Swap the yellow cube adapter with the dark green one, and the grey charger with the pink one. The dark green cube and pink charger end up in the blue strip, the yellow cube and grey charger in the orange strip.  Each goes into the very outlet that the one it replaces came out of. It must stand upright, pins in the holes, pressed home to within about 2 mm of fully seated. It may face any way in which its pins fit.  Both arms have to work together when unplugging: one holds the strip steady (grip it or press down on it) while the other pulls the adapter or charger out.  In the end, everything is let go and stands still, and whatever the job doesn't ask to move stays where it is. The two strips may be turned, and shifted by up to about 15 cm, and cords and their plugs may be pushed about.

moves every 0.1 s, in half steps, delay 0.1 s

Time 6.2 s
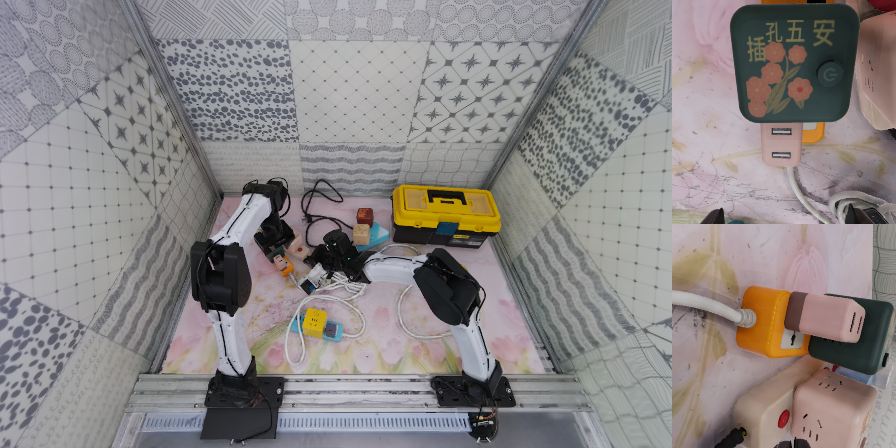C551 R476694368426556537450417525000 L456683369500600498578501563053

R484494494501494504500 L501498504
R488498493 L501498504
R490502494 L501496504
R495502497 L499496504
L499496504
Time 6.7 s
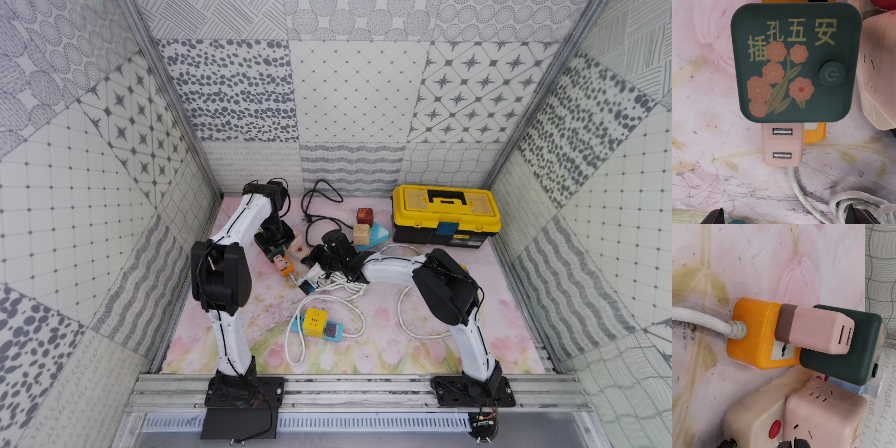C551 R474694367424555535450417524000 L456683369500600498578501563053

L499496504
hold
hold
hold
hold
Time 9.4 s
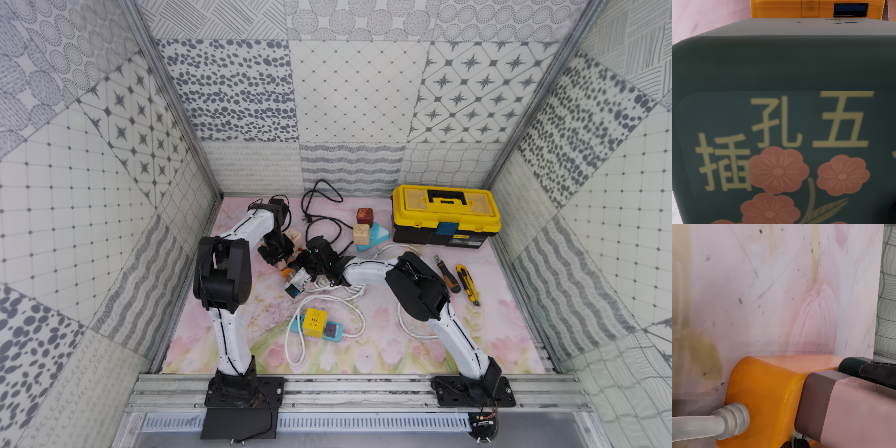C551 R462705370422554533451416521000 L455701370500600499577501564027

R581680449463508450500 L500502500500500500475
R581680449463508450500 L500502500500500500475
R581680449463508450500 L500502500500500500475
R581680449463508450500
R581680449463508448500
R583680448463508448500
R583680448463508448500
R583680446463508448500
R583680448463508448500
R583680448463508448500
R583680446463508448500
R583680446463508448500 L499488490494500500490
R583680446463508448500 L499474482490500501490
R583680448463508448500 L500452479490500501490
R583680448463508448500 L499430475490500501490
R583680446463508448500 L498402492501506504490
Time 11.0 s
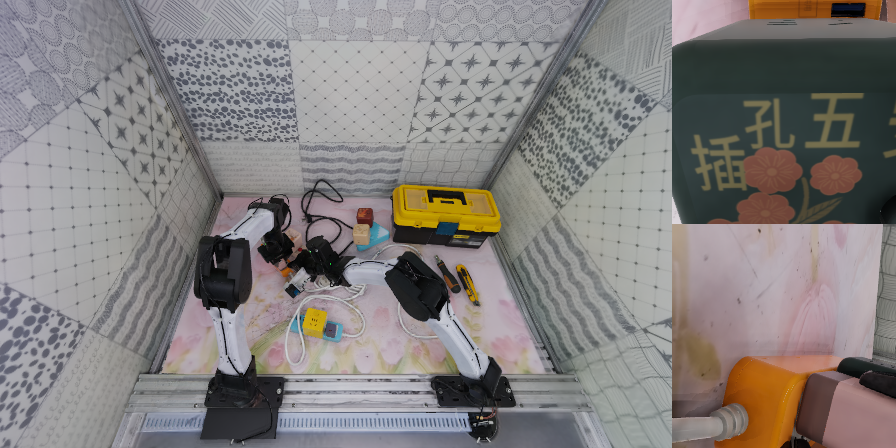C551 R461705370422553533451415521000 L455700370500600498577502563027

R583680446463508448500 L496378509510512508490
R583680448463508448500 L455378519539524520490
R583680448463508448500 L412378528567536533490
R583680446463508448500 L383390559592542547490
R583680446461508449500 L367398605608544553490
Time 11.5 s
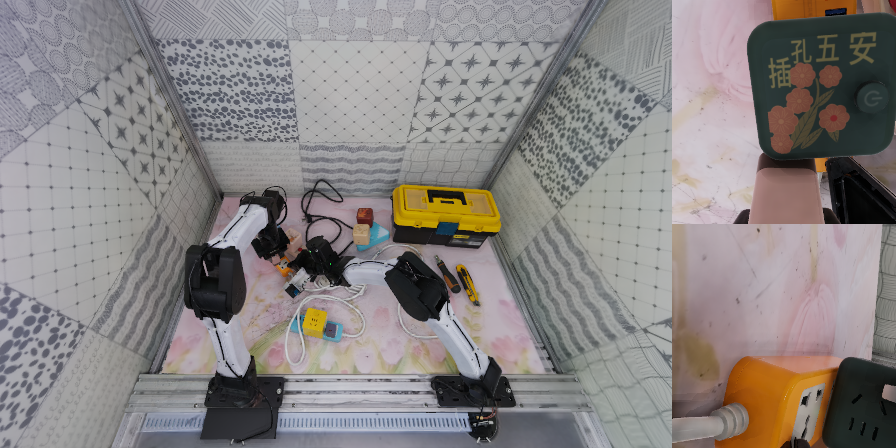C551 R461705370422553533451415521000 L444685368489598519587500549027

R585680446461508449500 L378414644614540552490
R583680446461508449500 L402426643606542546490
R583680446461508449500 L423428635600542539490
R583680446461508449500 L432416631603542534490
R583680446461508449500 L441410624604540530490
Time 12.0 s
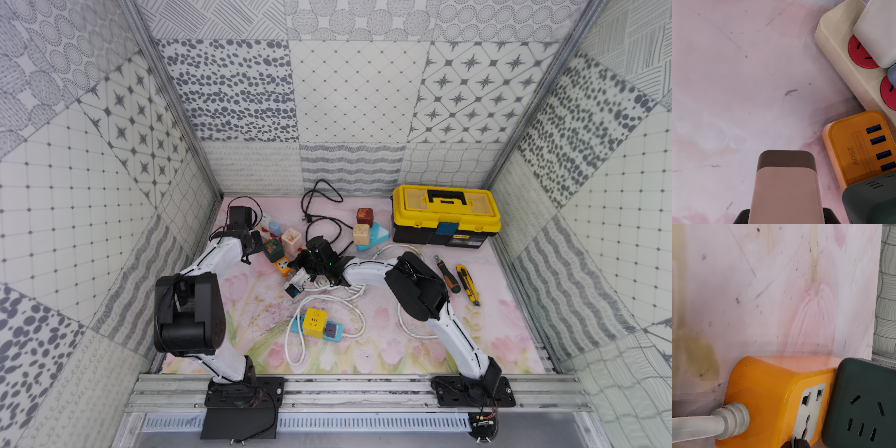C551 R461705370422553533451415521000 L425689382479578559595502532027

R585680446461508449500 L449408618603540528490
R583678446461508449500 L454428610596538523490
R583680446461508449500 L459450598589538521490
R583680446461508449500 L460476581575532517490
R583680446461508449500 L463490568566528515490
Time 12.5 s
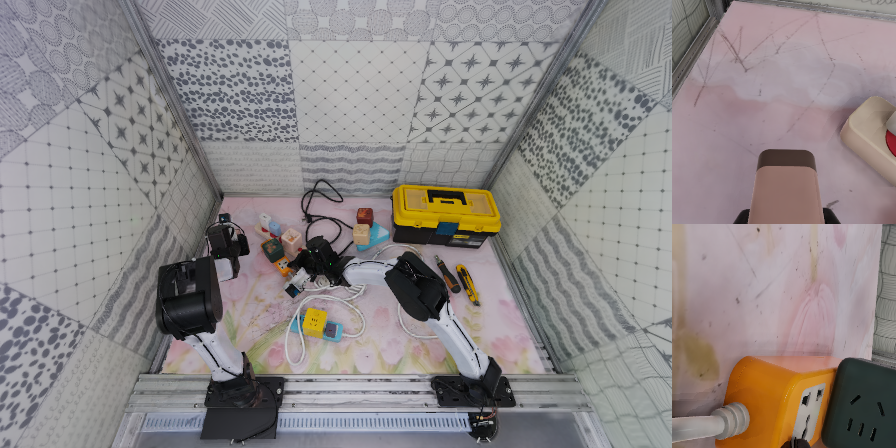C551 R461705370422553533451415521000 L411698394484550585598500519027

R583680446461508449500 L479496553553522512490
R583680446461508449500 L495502541540516510490
R585680446461508449500 L507488533531512508490
R585680446461508449500 L512486528524510506490
R583680446461508449500 L512496520516508504490
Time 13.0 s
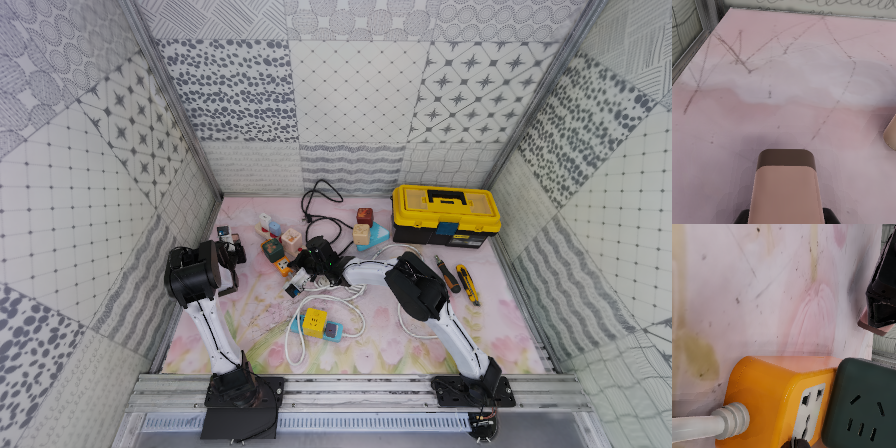C551 R461705370422553533451415521000 L407708398487536592599501514027

R585680446461508449500 L512506515509508502490
R583680446461508449500 L512504513504508501490
R583680446461508449500 L511504511502508499490
R583680446461508449500 L513504511499508498490
R583680446461508449500 L513504511499508498490
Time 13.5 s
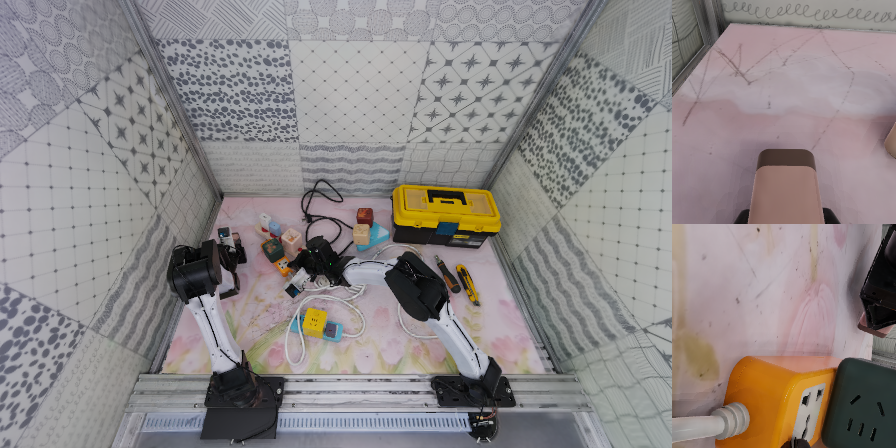C551 R461705370422553533451415521000 L407708398486532594599501514027

R583680446461508449500 L513504509499508498490
R583680446461508449500 L513504509499508498490
R583680446461508449500 L512504507499506498490
R583678446461508449500 L510504506
R585680446461508449500 L507504502
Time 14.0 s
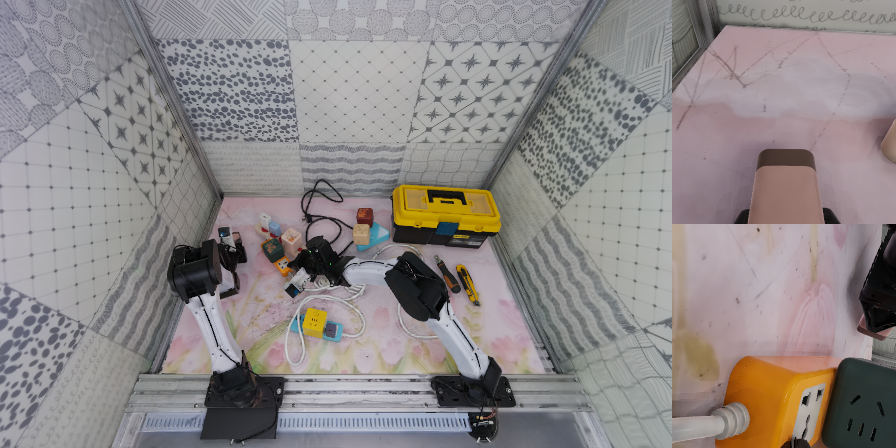C551 R461705370422553533451415521000 L408709400488532594599501512027

R585680446461508449500 L502504501
R583680446461508449500 L502504499
R583680446461508449500 L502504499
R585680446461508449500 L501504498
R585680446461508449500 L501504498
R583680446461508449500 L501504498
R583680446461508449500
R583680446461508449500 L501504498
R583680446461508449500 L501504498
R583680446461508449500
R585680446461508449500
R583680446461508449500
R583680446461508449500
R583680446461508449500
R585680446461508449500
R583680446461508449500
R544594471480506472500 L500502500498500501514
R503510497497502497500 L500500500498500501508
R503496497 L500496500498500501517
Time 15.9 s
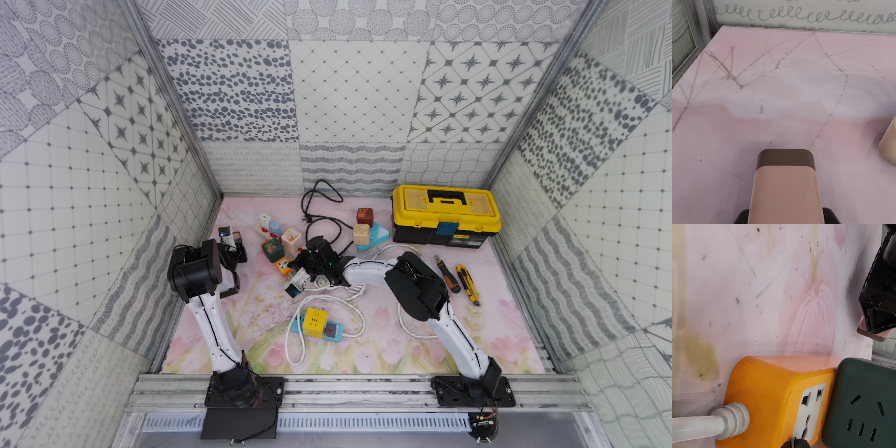C551 R461705370422553533451415521000 L408711399490536593599499511037

R503486497497502497500 L496472507507500502508
R504474499 L494460510509498504514
R504460499 L490456509509496504509
R504458499 L493458498502498501505
R504458499 L494460487496498499500
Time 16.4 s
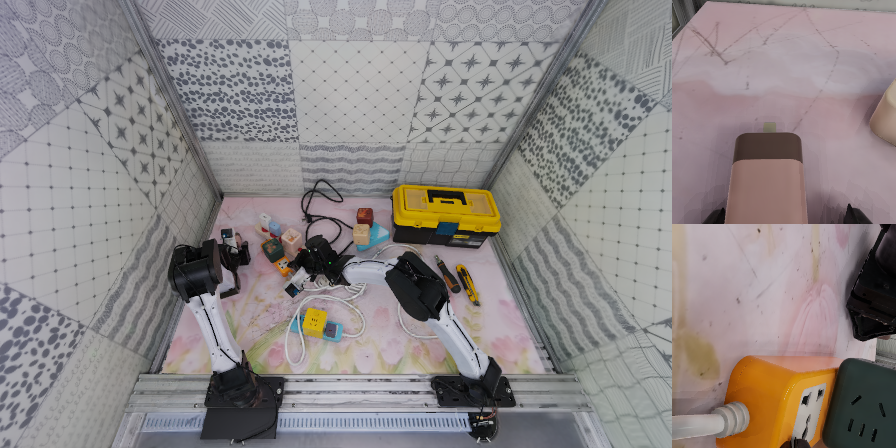C551 R461705370423555532449417522000 L410712398493539592600498509052

R497460505499508498500 L507444467485504498500
R489464511497514497500 L519426455479510498500
R472464518500516500500 L533412454471522500509
R460478521501518502500 L539404462467532501509
R477518513495514497500 L545410467462540504512
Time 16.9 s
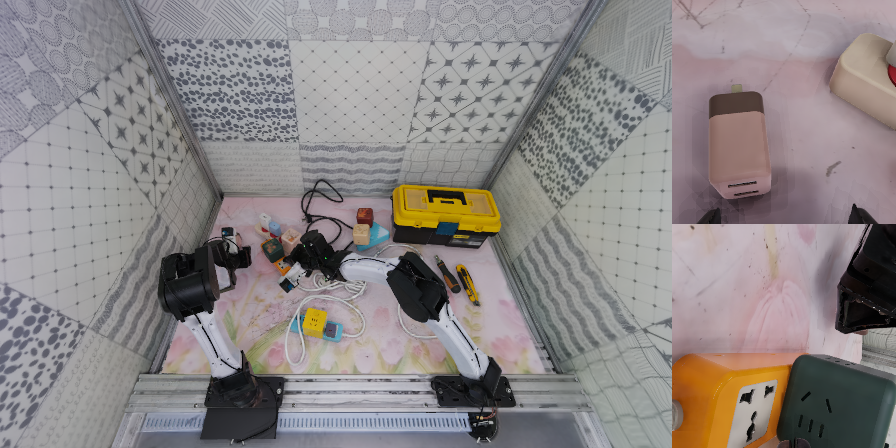C551 R455695373422551537454414521000 L417706388503557582600494500060

R497556503492510492500 L546416471458544505507
R514562498489508489500 L549420466453548511511
R517544502491508490500 L551422461452550513508
R515526502494508493500 L558422455447556519511
R515520502495508495500 L560420448444558524507
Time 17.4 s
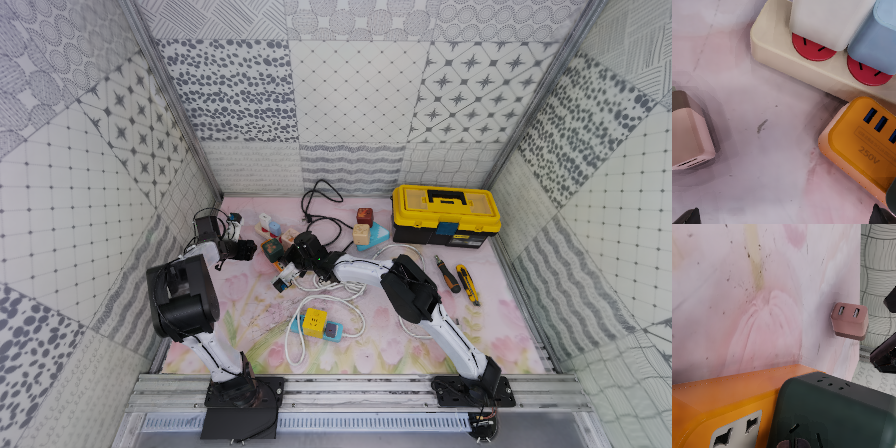C551 R453700373423552537453415522000 L426694383521581555596493474078

R513520503495508495500 L556430447436562532506
R513520503495508495500 L552448440428566541500
R513520501495506495500 L556462454431568550500
R512520499495504495500 L556462464439570556500
R508514500496502495500 L553474488460558550500
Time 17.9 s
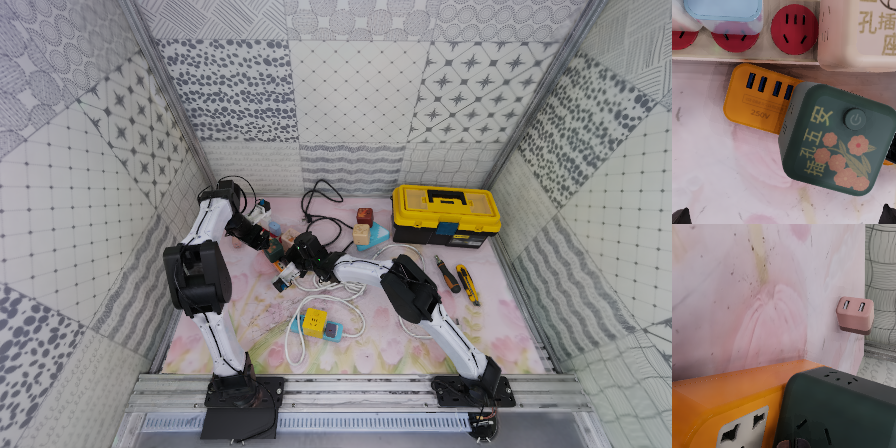C551 R455702373425554538452416526000 L443684381514599507575494434083

R504506501 L541484507479546543500
L513502503491526527500
L496508507500512516500
R499496502 L482498509507502511500
R499496502 L481492515512500507500
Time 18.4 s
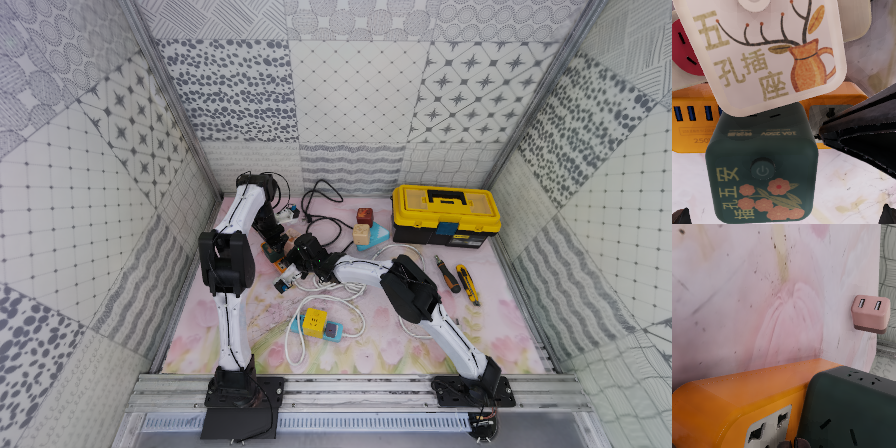C551 R455703372426556538451417527000 L449687379502600493564493423083

R499496502 L485484521514500505500
R499494502 L486482525516500504500
R499496502 L487478527518498503500
R499496502 L487478528518498503500
R499496502 L488478526516498504500
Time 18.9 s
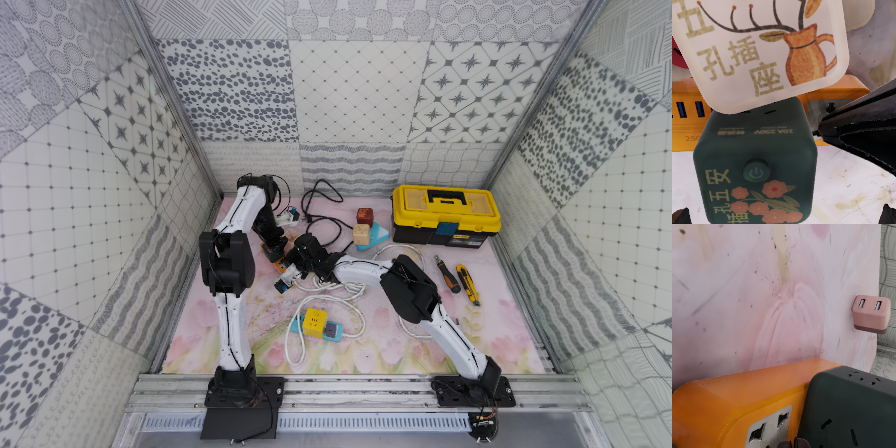C551 R455703372426556538451417527000 L448688379501600493564494423083

R499496502 L491478519513498503500
R498496501 L495478514511500501500
R498496501 L497478511510500499500
R498496501 L500480508508500500500
R498496501 L501484504
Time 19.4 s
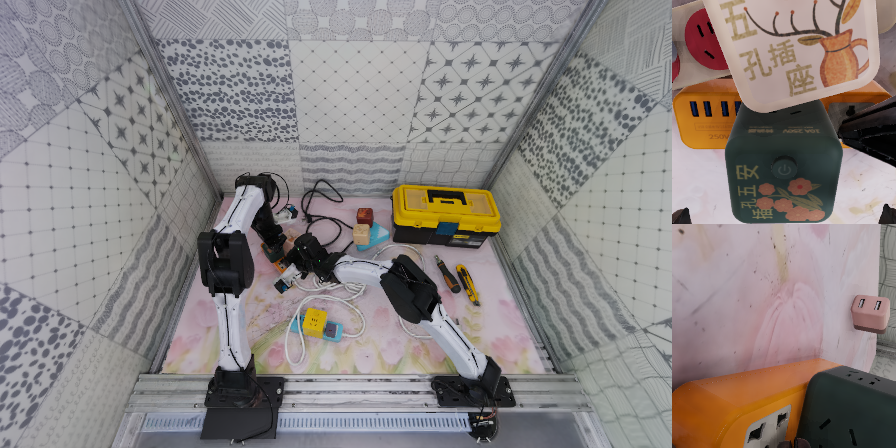C551 R455703372426556538451417527000 L447686381500600498564499423083

L501494502
hold
L501504498
L501504498
L501504498
L501504498
L501504498
L501504498
L501504498
L501504498
L501504498
L501504498
L499504498
R501502502501502502500 L502514508502500499500
R501506502 L502526516506502498500
R502512501 L504546513
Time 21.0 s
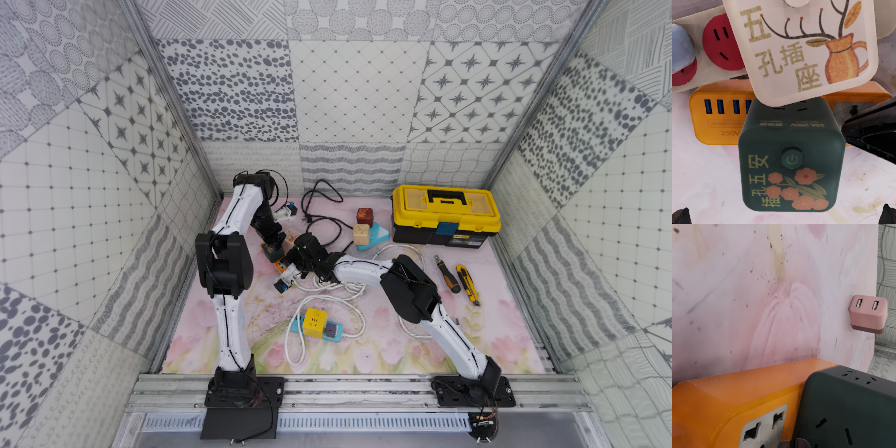C551 R455702373426555538451417526000 L447686382500600500564501423083

R504522499 L505560509
R506528498 L505556505502502499500
R507534496 L504546505502502499500
R522564488491502488500 L502534506
R533590478486502481500 L502532499498500501500
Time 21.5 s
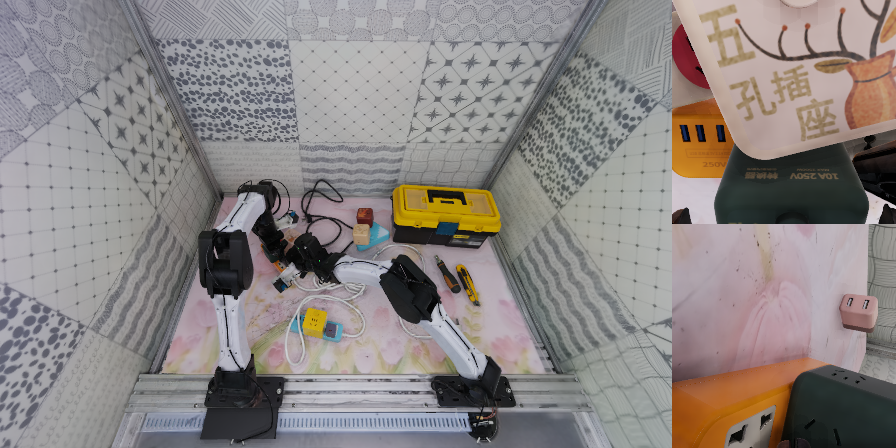C551 R455703373425553539453415525000 L447696382500600499564500423083

R558638461476504467500 L501522498
R577680448469504455500 L500514500
R601730431458504439500 L500514500
R626782416446506426500 L499514498
R624778414446504426500 L499514498
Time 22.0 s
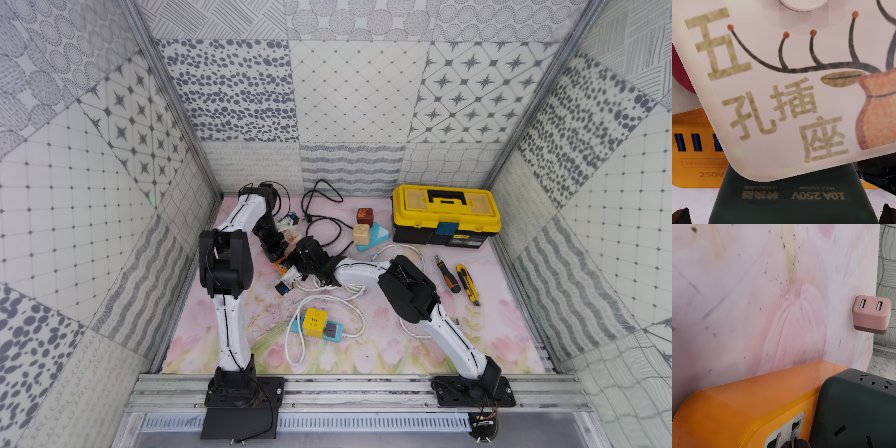C551 R455705373424553539453415524000 L447697382500600500564500423083

R624776414446504426500 L499514498
R626776409446504424500 L499514498498500501460
R628776409445504422500 L499512496498500501460
R630776408445504422500 L499510496498500501460
R630776408445504422500 L499510496498500501460
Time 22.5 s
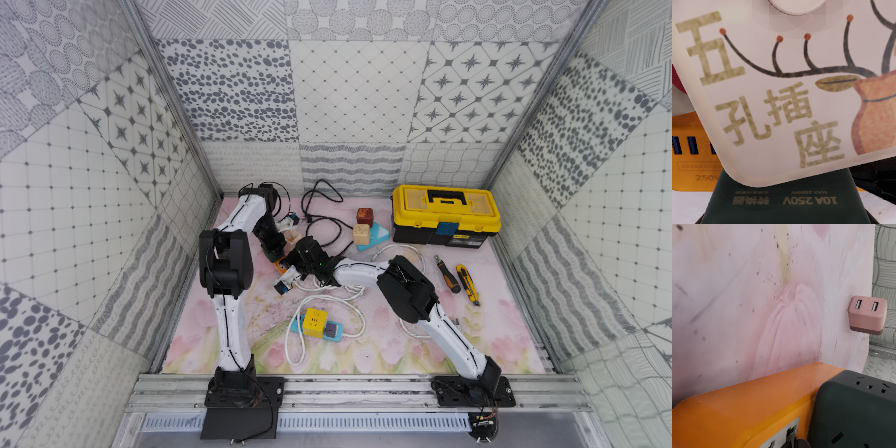C551 R454705373424552540454414524000 L447697382500600499564499423057

R630776408445504422500 L499510496498500501460
R630776408445504422500 L499510496496500501460
R630776408445504422500 L499510496
R630776408445504422500 L497510497
R632776408445504422500 L498510499
R632776408445504422500 L498510499
R630776408445504422500 L499510498
R630776408445504422500 L499508498
R630776408445504422500 L499508498
R632776408445504422500 L499508498
R630776408445504422500 L499496490494500500490
R630776408445504422500 L499482482490500501490
R630776408445504422500 L499460480490500501490
R630776408445504422500 L499440475488500501490
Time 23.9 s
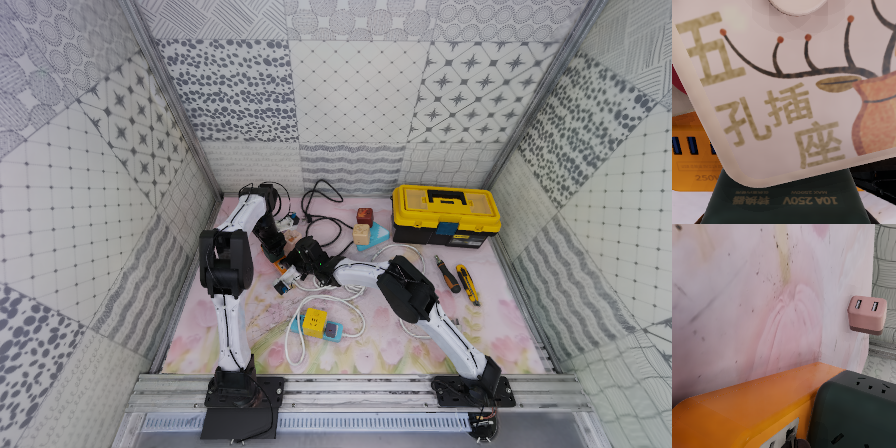C551 R454705373424552540454414524000 L447697382500600498564499423057

R632776408445504422500 L502412485495500497490
R632776408443504422500 L507386496503502495490
R634778407443504420500 L499360504524496481490
R634780405443504420500 L491336511545488467490
R631776404443504420500 L467336509571474449490
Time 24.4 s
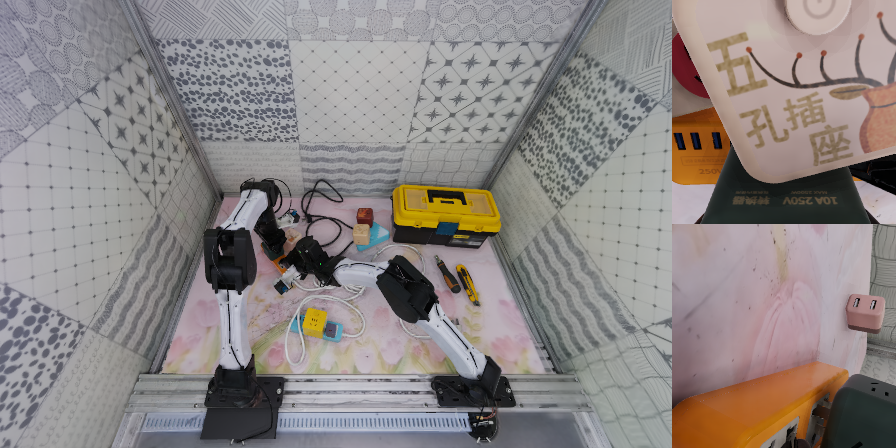C551 R454705374424551540455414523000 L446688383506600502566498425057

R633776403443504420500 L447358510589462438490
R634776405443504420500 L435398503597454436490
R634776405443504420500 L435416520603452438490
R634776405443504420500 L443420532608456447490
R634776405443504420500 L447408540611460457490
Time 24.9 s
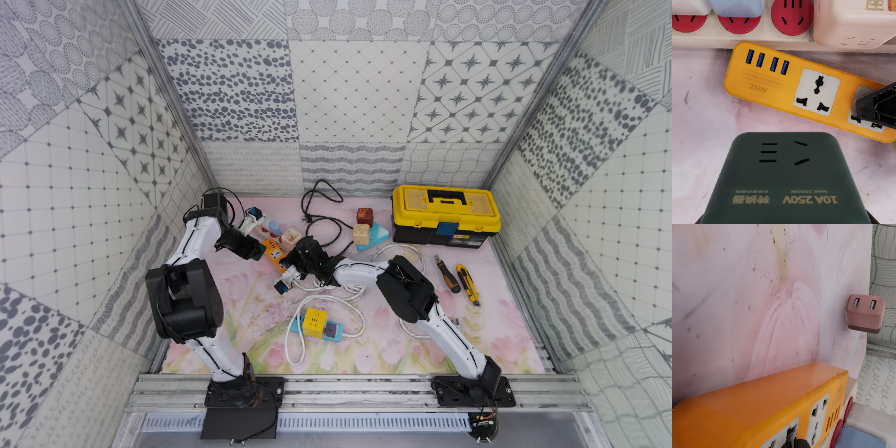C551 R454705374424551540455414523000 L431685372526587542587498451057

R634776405443504420500 L449406541610466470490
R633776403443504420500 L451408540606470479490
R633776403443504420500 L456414537600474487490
R634776405443504420500 L458416534596478494490
R634776405443504420500 L461414531589482500490
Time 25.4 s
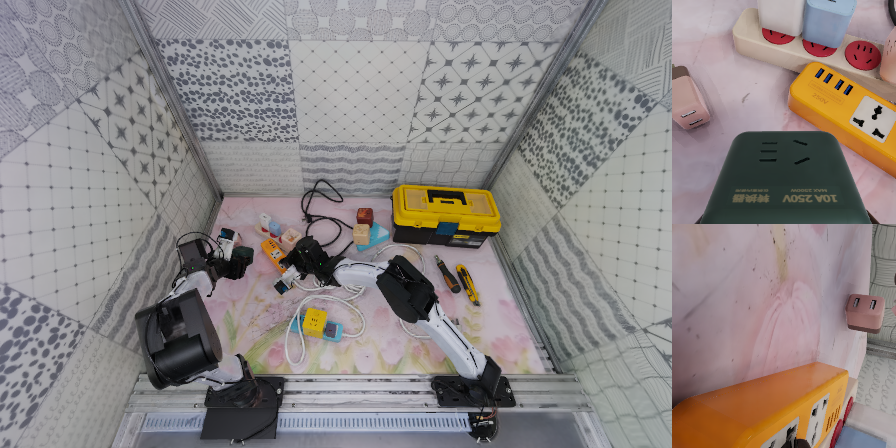C551 R454705374424551540455414523000 L423692368520559578597497477057

R634776405443504420500 L460412530586484505490
R634776405443504420500 L466424528577486508490
R634776405443504420500 L471438523567490509490
R634776405443504420500 L477446523557494511490
R633776403443504420500 L479450522551496513490
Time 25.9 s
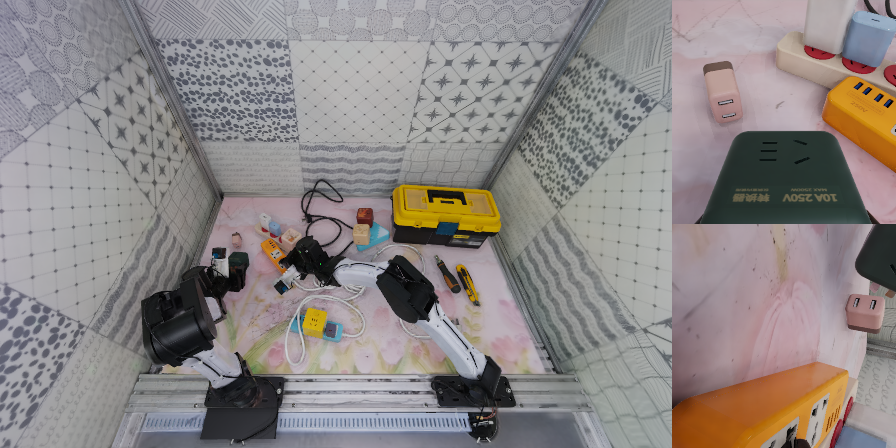C551 R454705374424551540455414523000 L418700367511540591599496490057

R634776405443504420500 L485464523543500513490
R634776405443504420500 L489478522534502511490
R634776405443504420500 L490478524530504510490
R633776403443504420500 L493486519523504508490
R633776403443504420500 L495496512513502503490
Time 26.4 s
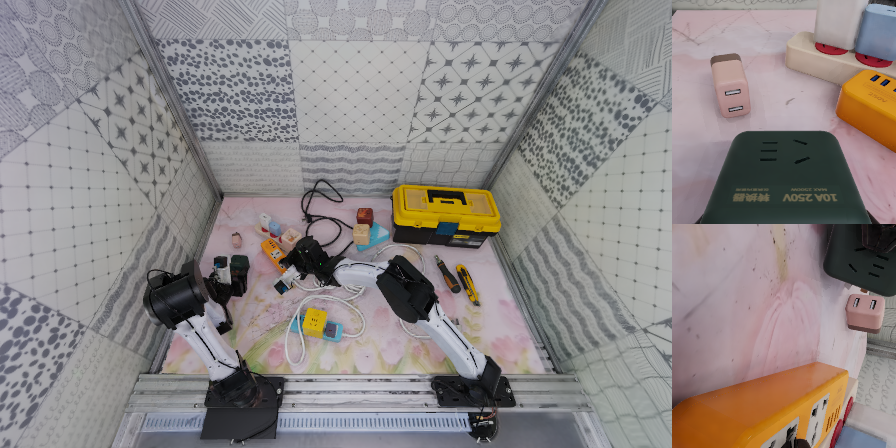C551 R454705374424551540455414523000 L418705368509529595600501490057

R634776405443504420500 L496506509506502500490
R634776405443504420500 L496504507
R634776405443504420500 L495502505
R633776403443504420500 L495502505
R634776405443504420500 L495502504
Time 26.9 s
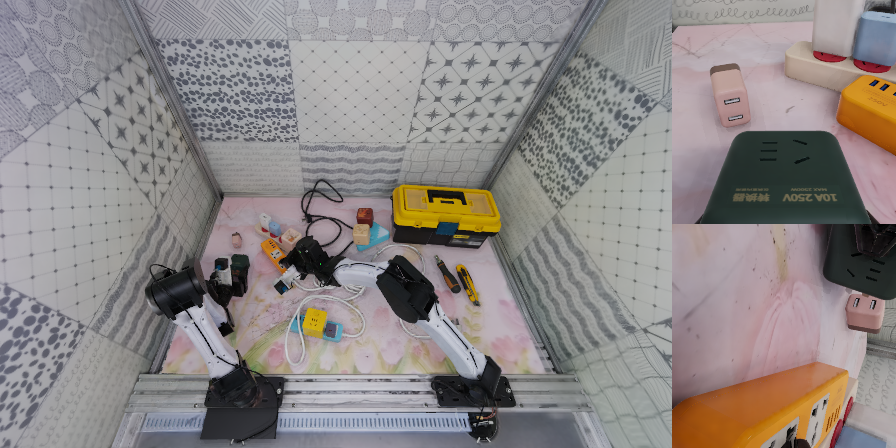C551 R454705374424551540455414523000 L418705369510526596599502489057

R634776405443504420500 L495502504
R634776405443504420500 L495502504
R633776403443504420500 L495502504
R633776403443504420500 L497504503
R634776405443504420500
R634776405443504420500
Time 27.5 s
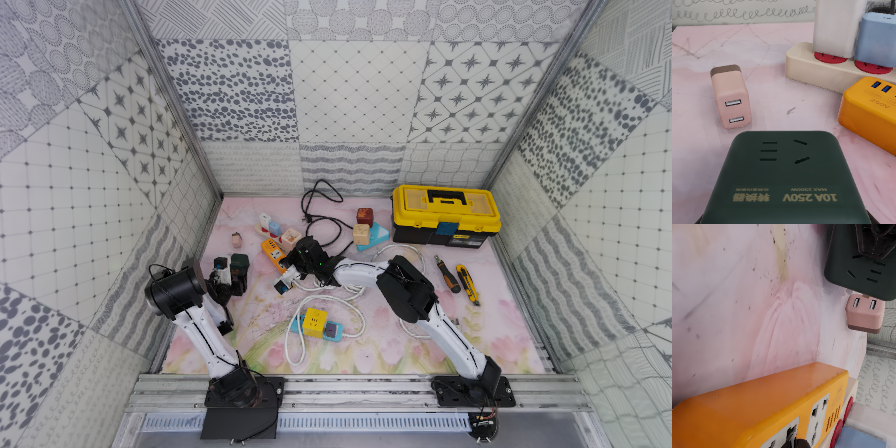C551 R454705374424551540455414523000 L417705369511526596599501489057

R634776405443504420500
R569646450469502457500 L500502500498498499514
R507514494494500493500 L500500500498498499508
R505500496494500493500 L500496500498500499517
R504488499496502495500 L500472506507502504507
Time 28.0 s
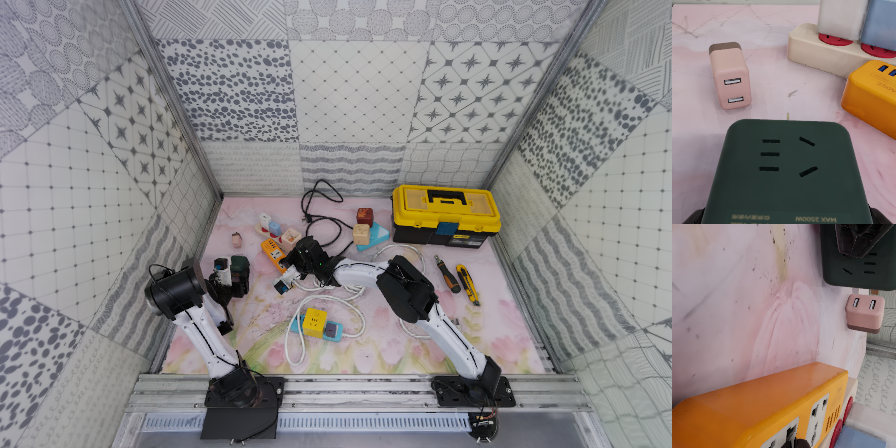C551 R454705374424551540454414524000 L417710368510533594599496491069

R505478496496502495500 L499452511515502508515
R504464499 L495438514520502511510
R511454495 L501446504512504507505
R518446489 L508458492504506501500
R534418474491502507500 L514446475500508500500
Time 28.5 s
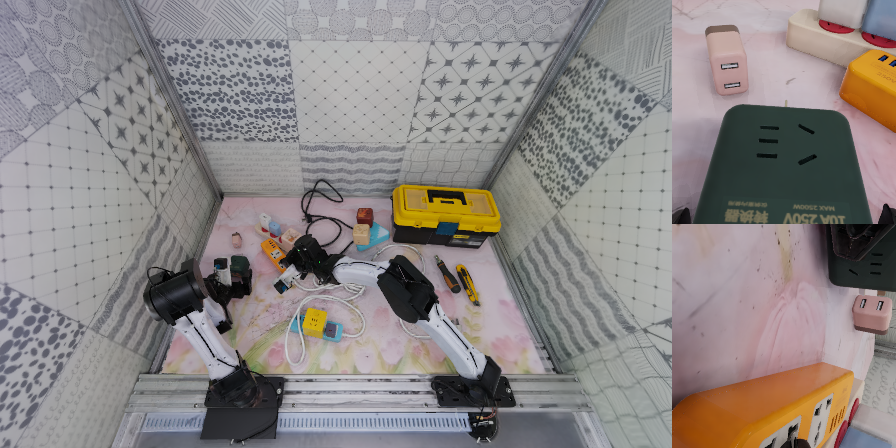C551 R455705373426555538451416526000 L418708366511538592599492492083

R548392462483502513500 L518430466498512501500
R571376449456508529500 L529418463497518505500
R585372441433512543500 L537422461496522507500
R601404443409518546500 L550448457489528507493
R599432446394520546500 L554466456483530507493
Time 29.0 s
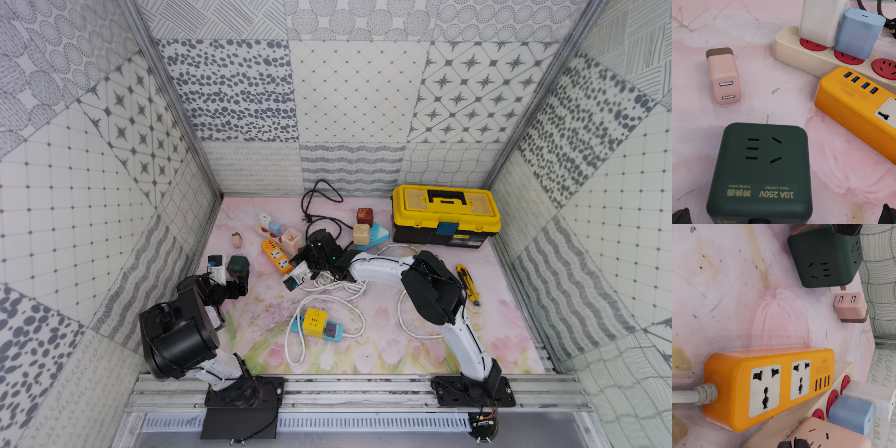C551 R471689365420553527467423555000 L422696357516545588599492486079

R594456441384520540500 L555470458483532507492
R593468431379516533500 L552462463484532509495
R592464427376516526500 L556458462484534511493
R593460425375514520500 L557458459483536513495
R594462420373514512500 L563458451479538514492
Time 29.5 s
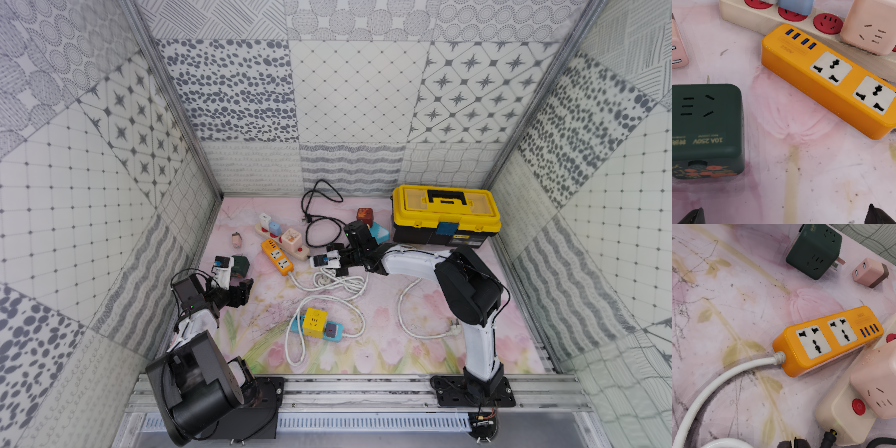C551 R491685359414550504489473596000 L431691348528560575596490473067

R593468414371514506500 L564460445476538517494
R588480405368514497500 L565458436471542523490
R585486400369512490500 L568458430468546527493
R579490393369512484500 L578454429464556535490
R575492388369512478500 L586454429462564542494
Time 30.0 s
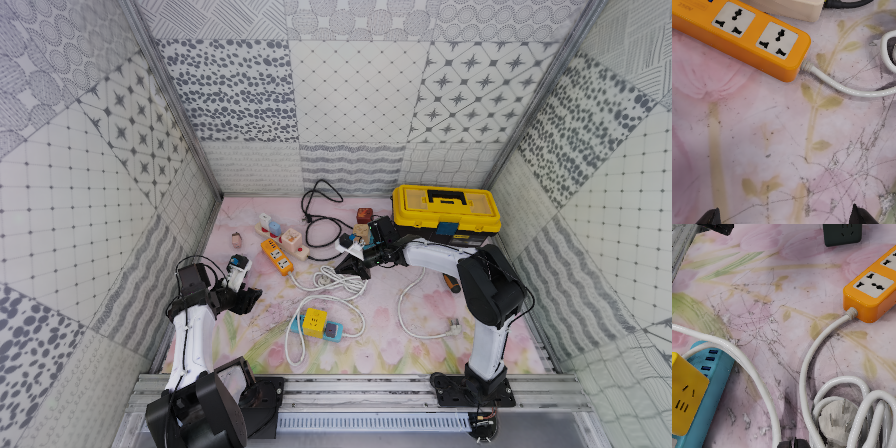C551 R505684350414547482501537593000 L444685336537577552587491452054

R571492383372512471500 L595460437464574549494
R571488383375510466500 L597468446469578554500
R561486398384512463500 L600482456475584559500
R552488417392512463500 L603488466482586561500
R527506432415510469500 L607490473490586563500
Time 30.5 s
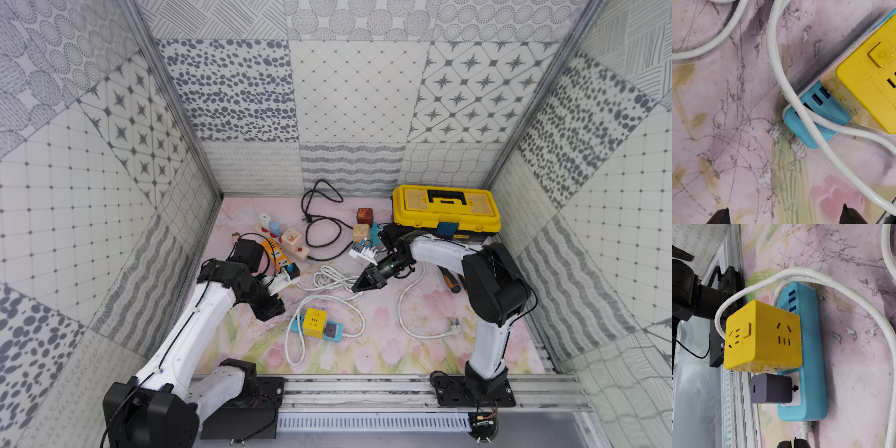C551 R516685336420544460520583552000 L467680322524597506544495410048

R506524438432508473500 L610490478496586561500
R491528444454504484500 L626488484509584554500
R484530448469502492500 L640490488513582548500
R487528452478500496500 L623512493517564531500
R490526457481500497500 L601530497515546519500
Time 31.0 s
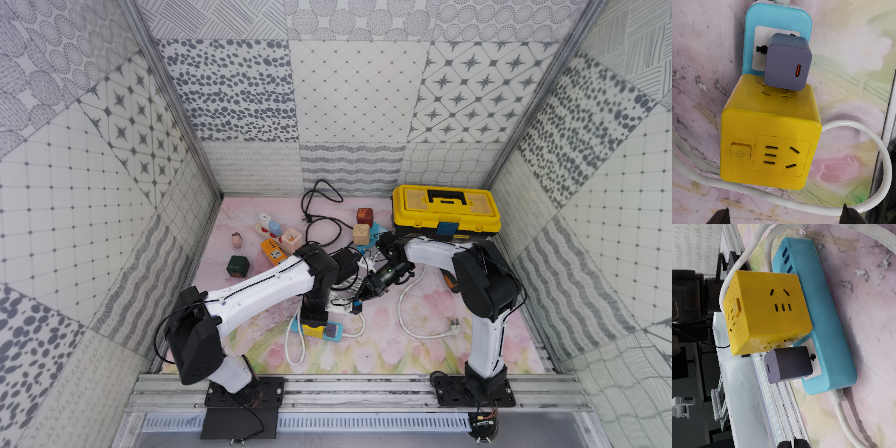C551 R516691330423543452531590531000 L494680315486599499483496402048

R495514468483500498500 L551538498510524508500
R499506473485500498500 L533534506508510498500
R502502477485500500500 L527518509508504490500
R501500475485500500500 L527514507507504488500
R503500474485498498500 L529508509506504486500
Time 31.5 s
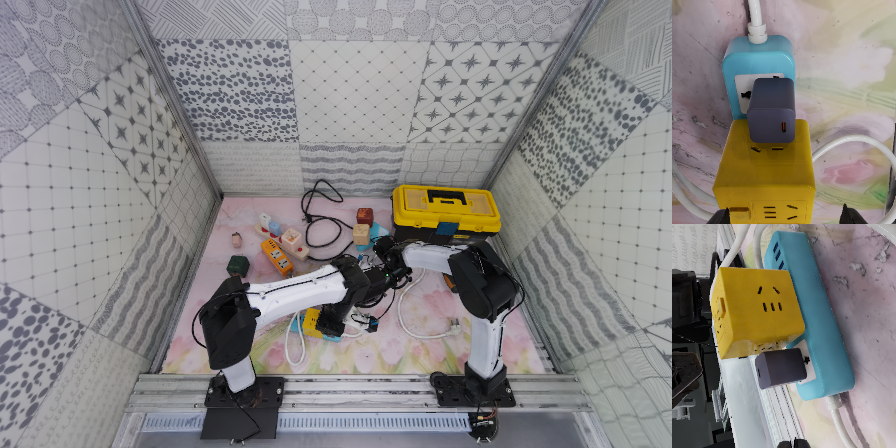C551 R515693329423543452531590531000 L496685314477597501475495403048

R503500474485498498500 L531506508505504486500
R504498476487498497500 L531504506505504486500
R503498481489500499500 L529504507505504486500
R503498489493500498500 L526504505505502488500
R501498496 L520502505504502491500
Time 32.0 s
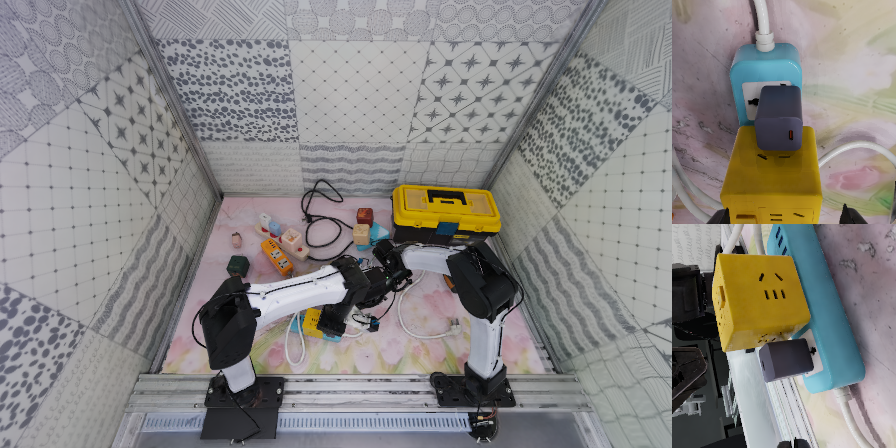C551 R515693325424540449532592525000 L498686314480598503474498403048

R500496500 L513500503503502495500
R499496502 L507500502
R499496502
R499496502
R499496502
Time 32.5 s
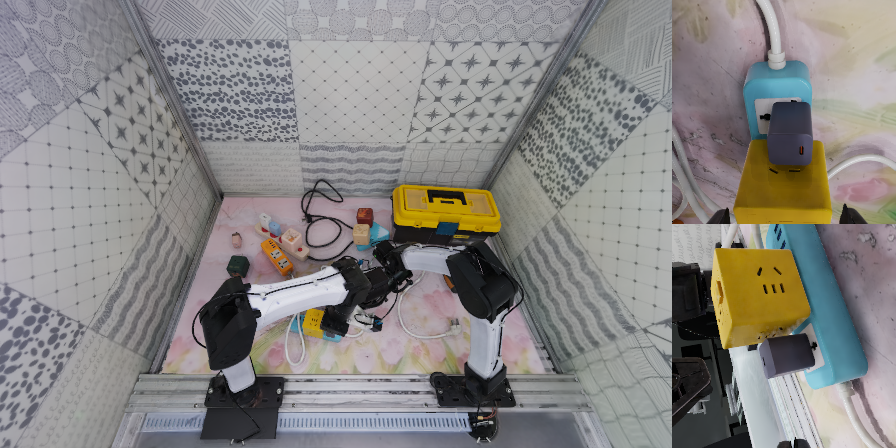C551 R515693325424540449532592524000 L500686315482598504474499404048

R499496502
R499496504
R499496504
R499496502
R499496502
R499496504
R499496502
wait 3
R491504505503502503500
R479510508505504505500
R468520496505504505500
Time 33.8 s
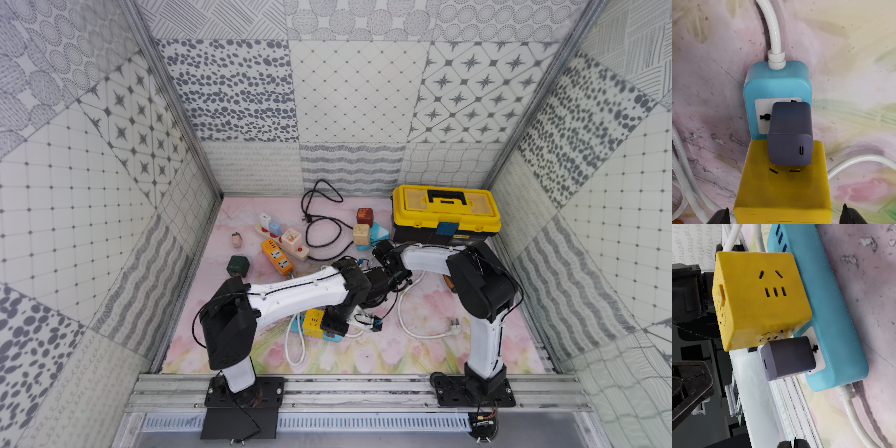C551 R514693326423540450531592525000 L500686315482598504474499404048

R462530483
R461536471 L509514502501498496500
R460534474501500502500 L519528507504498491500
R468536480 L516554506504498491500
R475540484 L511576501503498495500
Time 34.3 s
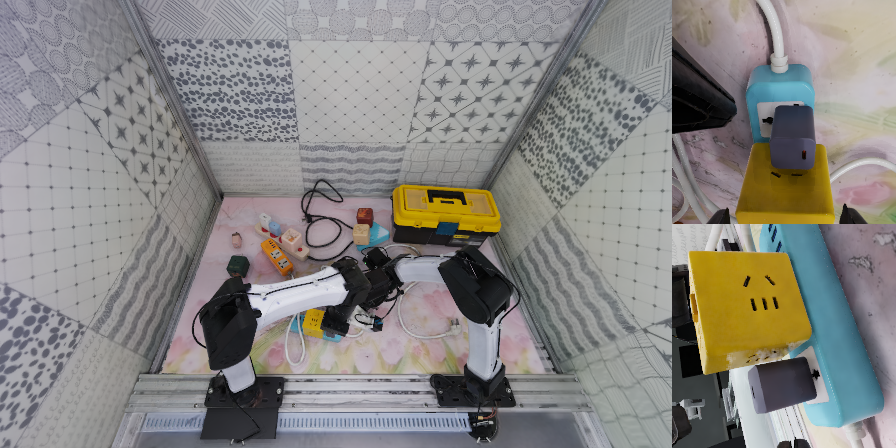C551 R507698320424540449531592525000 L500688315484599505474501404048

R490546486499502498500 L504580499
R497548488497500497500 L502574501501498498500
R501544496 L501558502499498498500
R505544495496502495500 L498546501500498500500
R509544495498502492500 L499532502
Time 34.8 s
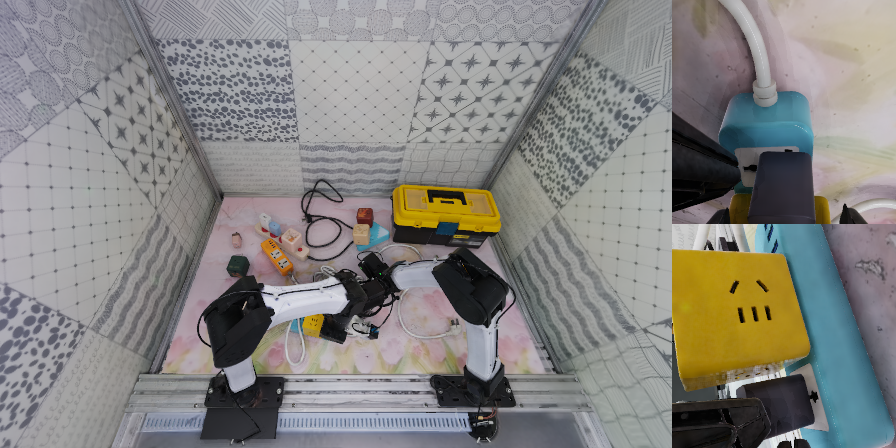C551 R505701318423539449530592526000 L499700314482598504474499404048

R511548495499502488500 L499522502
R517562495501502481500 L499516502
R525576493501504475500 L499514502
R529584494502504468500 L497514503
R533588491501504466500 L496514501
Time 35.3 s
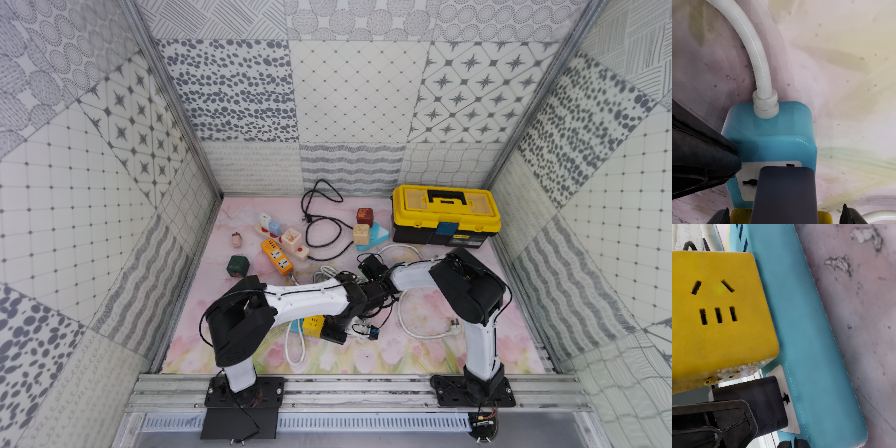C551 R506705318425543450534590526000 L499701314483598504474500404048

R531580493502504470500 L496512501500498500460
R529578494502504470500 L498508501500498500460
R529578494500504471500 L501504502500498500473
R529578494502504470500 L500504500500500500474
R529578494502504470500 L500504500500500500474
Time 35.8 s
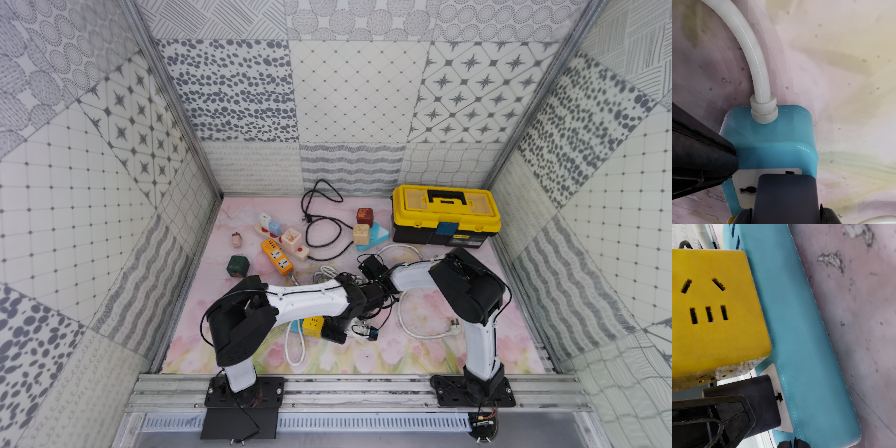C551 R506705318425543450534590526000 L499702314482598504474500404028

R529578494502504470500
R529578494502504470500
R529578494502504470500
R529578494502504470500
R529578494502504470500
R529578494502504470500
R529578494502504470500
R529578494502504470500
R535590492503504466500
R543602492503506460500
R547610491504506455500
R551618490505506451500
R551616490506506453500
R552616492506506453500
R551616490506506453500
R551616490506506453500
R551616490506506453500
R551616490506506453500
R551616490506506453500
R551616490506506453500
R551616490506506453500 L493488496497500503490
R551616490506506453500 L485472492496500507490
R551616490506506453500 L482450488494500508490
R551616490506506453500 L480428487492500510490
R551616490506506453500 L482398486494494510490
R551616490506506453500 L486378485496490507490
R551616490506506453500 L474382509499458502490
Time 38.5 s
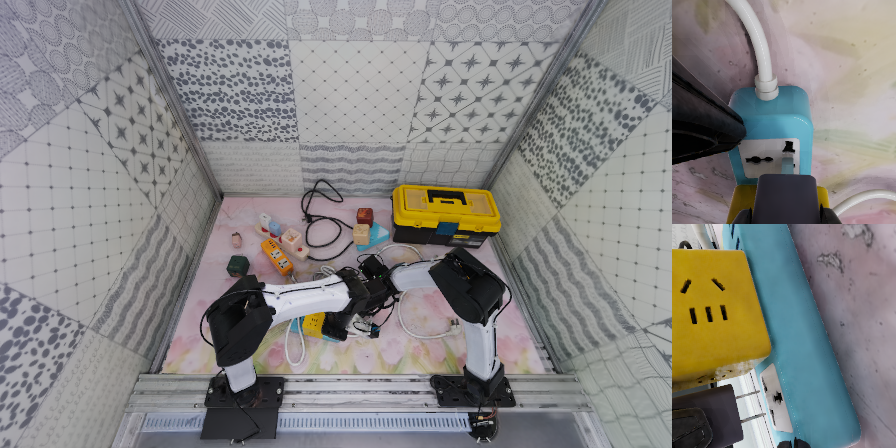C551 R506705318425543450534590526000 L499694314480598503475498403028

R551616490506506453500 L461390531499430498490
R551616490506506453500 L438416554499402498490
R551616490506506453500 L423436569500386500490
R551616490506506453500 L419450568498382501490
R553616490503506451500 L404456572497378511490
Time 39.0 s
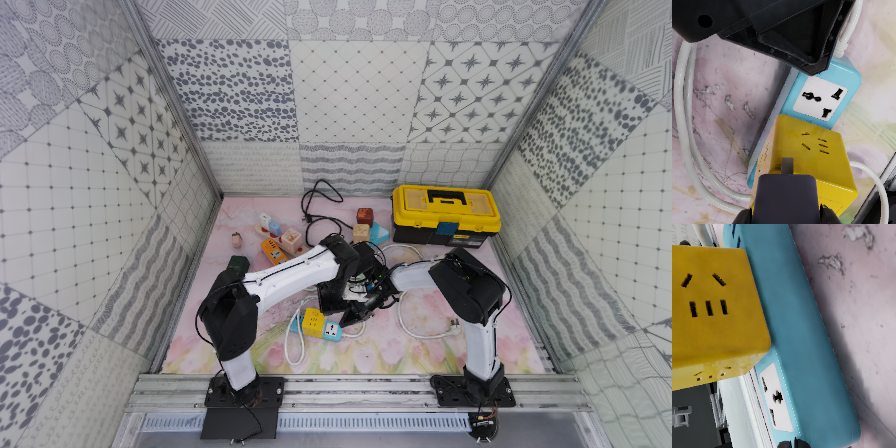C551 R506705318425543450534590526000 L492681327486599493531498405028

R553616490503506451500 L416464573498378507490
R553616490503506451500 L429472573497380503490
R553616490503506451500 L433478572498378501490
R553616490503506451500 L434482576498378499490
R553616490503506451500 L434490576498376499490
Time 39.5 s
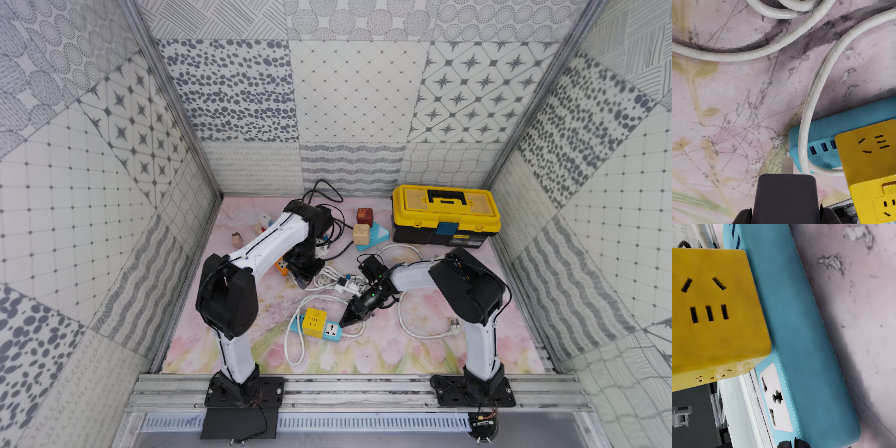C551 R506705318425543450534590526000 L475680345493598484590500456028

R553616490503506451500 L434494576498376499490
R553616490503506451500 L432498577498376499490
R553616490503506451500 L433498581499376498490
R553616490503506451500 L436502590505384496490
R553616490503506451500 L438504598509392495490
